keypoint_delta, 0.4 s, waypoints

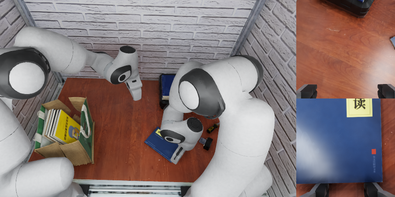R 206 875 349, -1 100 0, 62 0 78, 43. L -75 705 618, 0 100 0, 42 0 -91, 77. Camera 891, 2 78 63, 100 -3 0

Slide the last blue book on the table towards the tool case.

R474499520496500498508500500 L500500500502500496498500504
